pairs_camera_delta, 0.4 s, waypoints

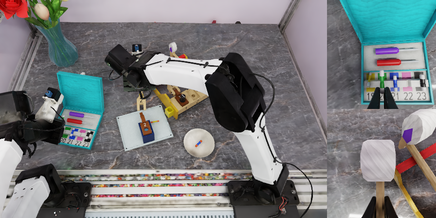R -82 -95 797, -5 -5 100, 100 -6 5, 10. L -329 52 703, 6 -4 100, 97 25 -5, 4. Camera 709, 1 -51 -86

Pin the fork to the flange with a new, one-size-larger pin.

R: position x=+0 y=+0 z=+0 grip=-10 | L: position x=+90 y=-12 z=-2 rotation rx=+11.4 ry=+1.4 rz=+33.7 grip=-4
